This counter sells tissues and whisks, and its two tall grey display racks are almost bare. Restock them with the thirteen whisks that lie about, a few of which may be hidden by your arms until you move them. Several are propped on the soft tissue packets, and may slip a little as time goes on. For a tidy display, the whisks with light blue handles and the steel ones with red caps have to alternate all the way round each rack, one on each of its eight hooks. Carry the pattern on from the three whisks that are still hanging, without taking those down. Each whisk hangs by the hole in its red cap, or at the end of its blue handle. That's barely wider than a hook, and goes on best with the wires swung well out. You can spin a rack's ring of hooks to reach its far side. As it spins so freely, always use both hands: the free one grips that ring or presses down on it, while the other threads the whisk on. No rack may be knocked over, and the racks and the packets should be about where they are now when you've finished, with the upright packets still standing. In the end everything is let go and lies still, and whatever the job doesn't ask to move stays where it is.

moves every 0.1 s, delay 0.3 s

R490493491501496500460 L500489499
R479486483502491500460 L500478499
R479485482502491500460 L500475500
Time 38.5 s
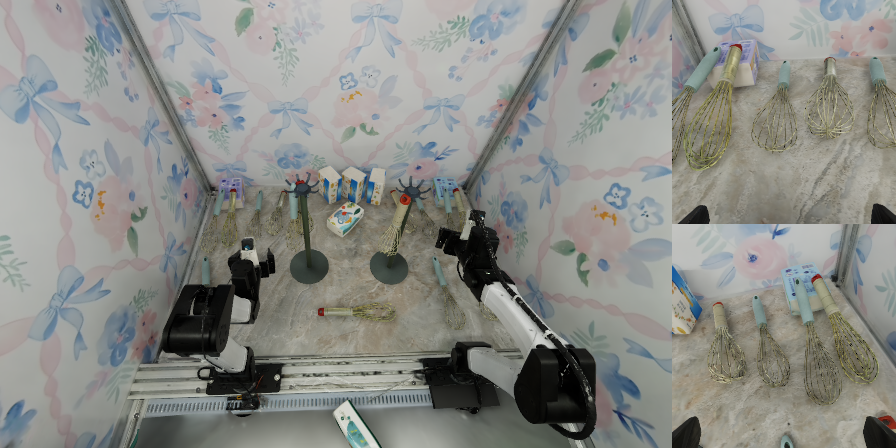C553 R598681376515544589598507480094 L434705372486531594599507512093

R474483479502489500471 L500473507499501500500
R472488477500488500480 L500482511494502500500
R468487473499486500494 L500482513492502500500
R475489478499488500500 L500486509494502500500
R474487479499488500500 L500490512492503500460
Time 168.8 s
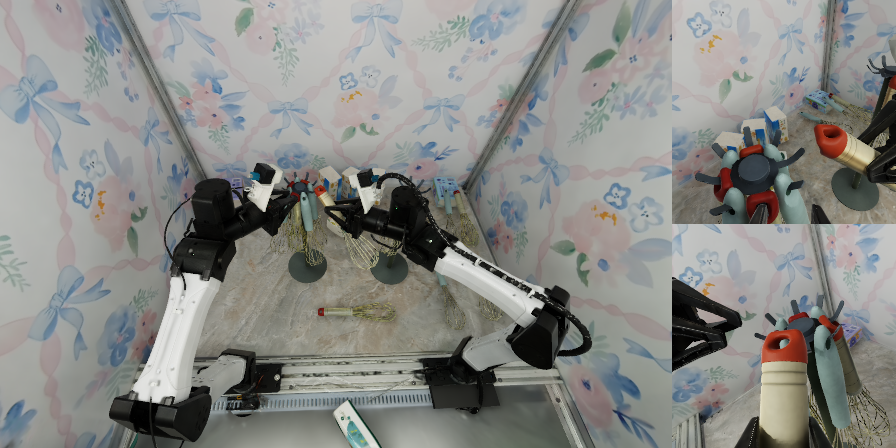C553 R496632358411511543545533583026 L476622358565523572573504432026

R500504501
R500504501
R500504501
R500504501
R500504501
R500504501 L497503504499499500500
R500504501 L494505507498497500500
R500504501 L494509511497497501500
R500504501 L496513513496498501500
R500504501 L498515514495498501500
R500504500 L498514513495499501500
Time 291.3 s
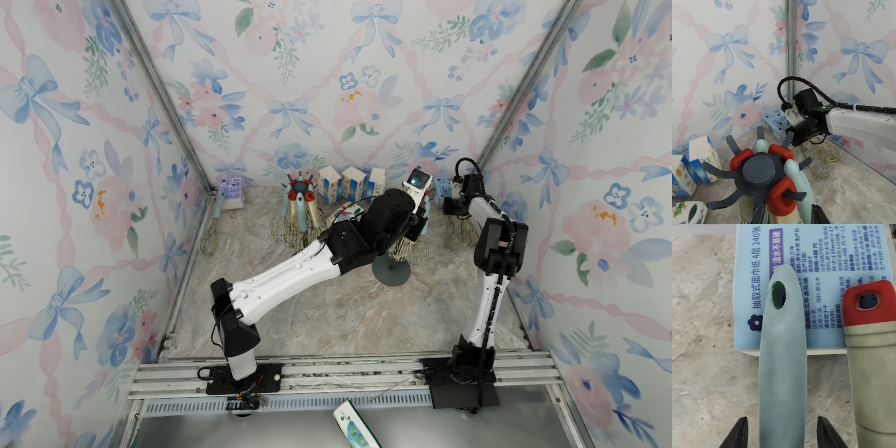C553 R619718432505580559600498494039 L550622356562525574577500436026

R500500508502502499500 L484493507500497499500
R499501508 L485494506
R499502507 L488496505
R499501507 L491498504
R499500506 L493499504
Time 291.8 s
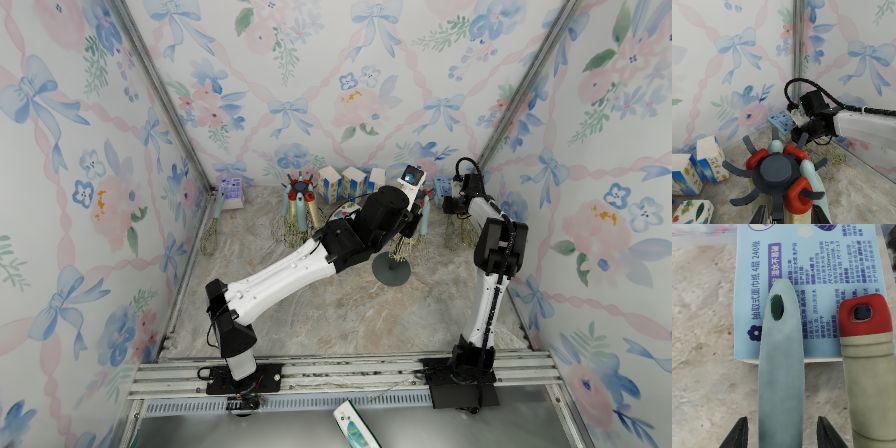C553 R619718433506579561600497494039 L547621358561524576578500437026

R500500506 L493499503
R500500506 L493499503
R500500506 L493499503
R500499504 L494499503
R500499502 L496499501
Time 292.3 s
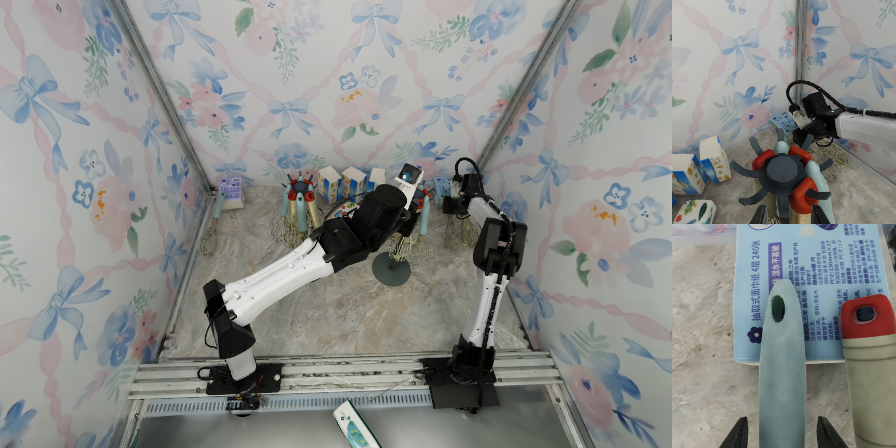C553 R619718434506579561600497493039 L546621358560524576578500438026

hold
hold
hold
hold
hold
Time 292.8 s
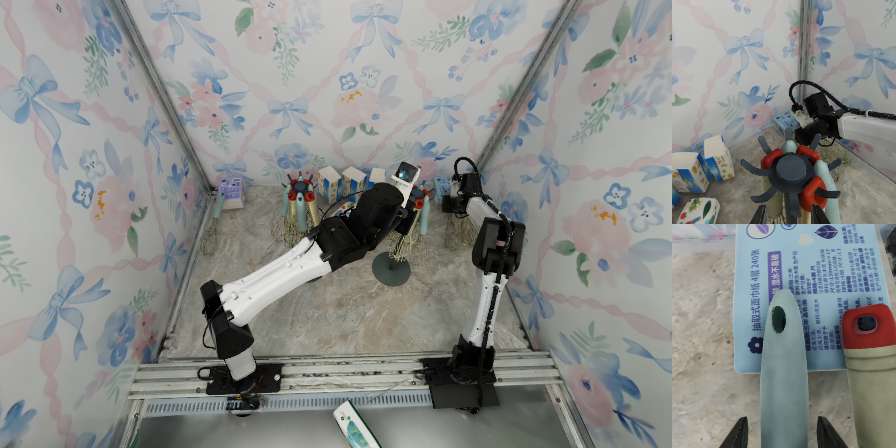C553 R619718435507578562600497492039 L544620359559524577579500439026

hold
R500500500500500500461
R500500500500500500461
R500500500500500500477
R500500500500500500477
R500500500500500500477
R500488498 L502504502
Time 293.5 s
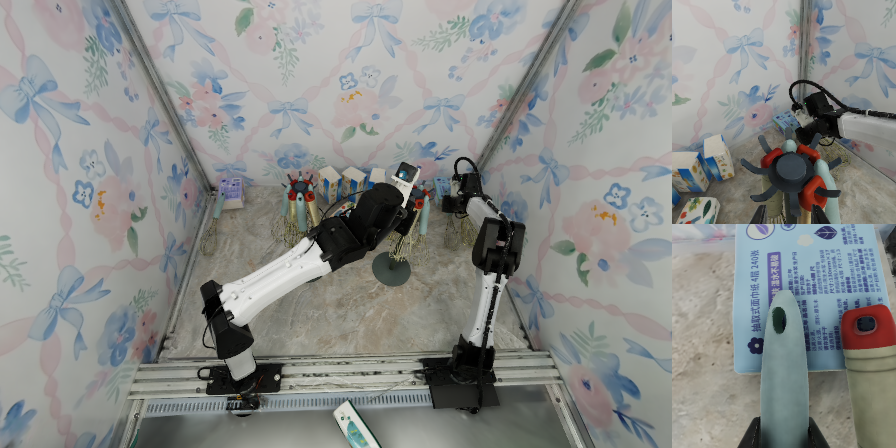C553 R619718435507578562600497492023 L544620359559524577579500439026

R500477497 L505509503500500501500
R499463495 L507512504499500502500
R499450494 L508511506
R498439492 L510512507499500502500
R498430490503499500490 L512516508
R498436490504499500490 L512516508499499503500
R497436486505499500490 L511514507
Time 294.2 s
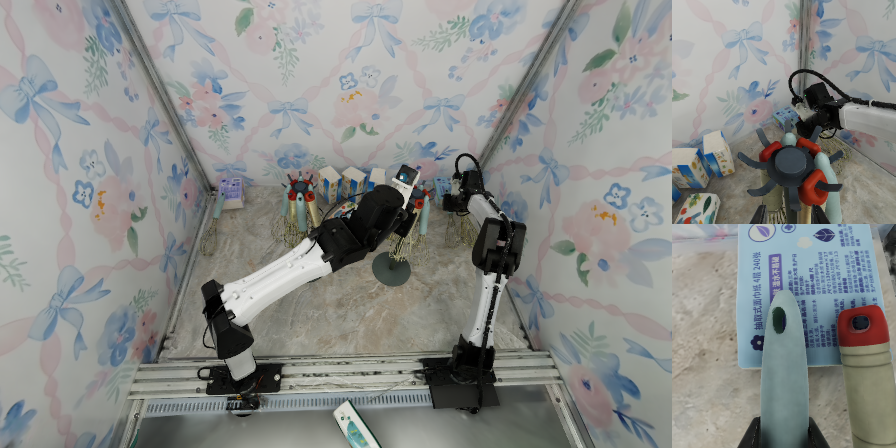C553 R619716434507580560600497492023 L544623359559526576579500439026

R496440480504499501490 L509510506
R496451481503499501490 L508507505
R493452474504498502490 L507506505
R491456467504497503490 L507506505
R492465469503497503490 L506504504
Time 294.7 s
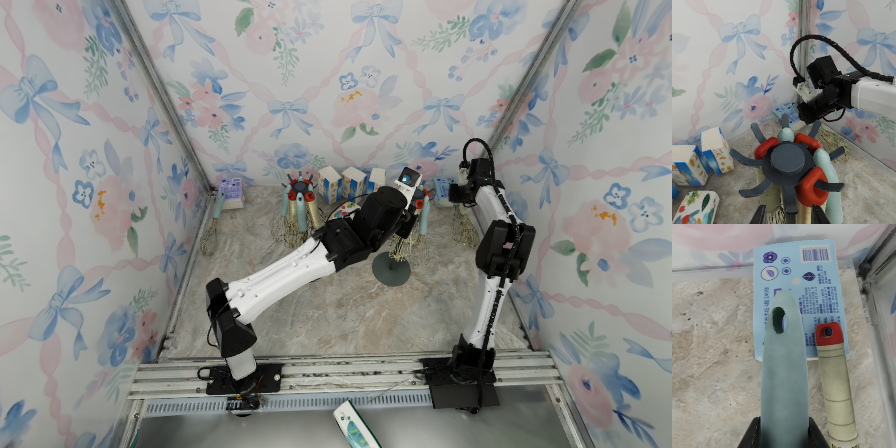C553 R618698432507579561600497492023 L546625360559528576579501439026

R491463468506496504490 L504500503
R490464466507495504490 L501495501
R492470469506496504490 L500494500
R493466469508496503490 L502497499501500499487
R493464468510495503490 L504501498500501500487
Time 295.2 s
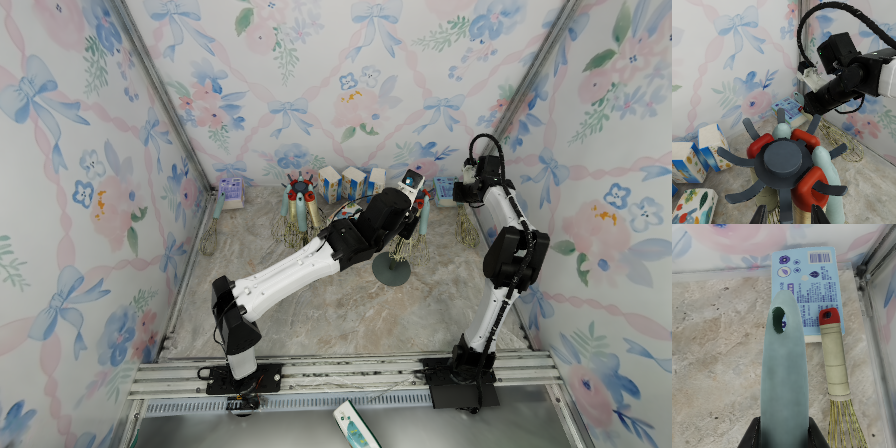C553 R614689422503578563600500495023 L548628361558530576579502439026

R494470470509496503490 L504502497500501500493
R493467469509495503490 L506503497
R492466468511495503490 L508504496500502501500
R492472471509495503490 L508504497
R491471468509495503490 L509503496
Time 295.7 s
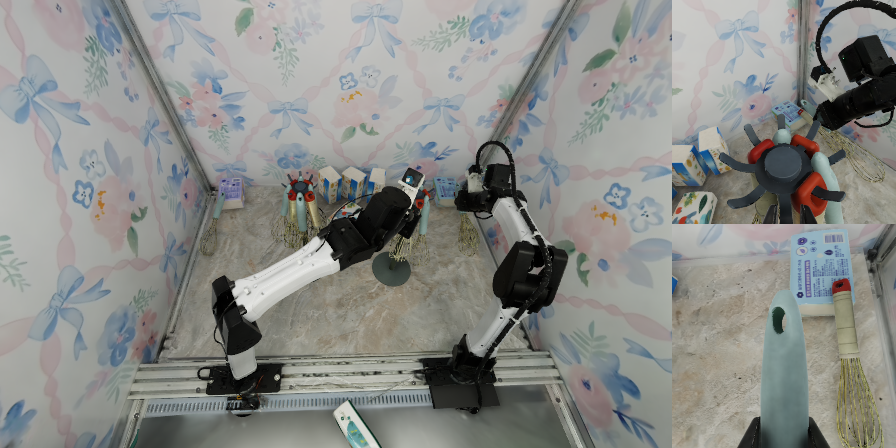C553 R611683409497576565600506498023 L548627361558529576579501439014

R489469467510494503490 L510503495
R491476470508495503490 L510503494
R489473467508495504490 L511503494500503500500
R487472466509494504490 L511503494
R488479469507495504490 L510502495
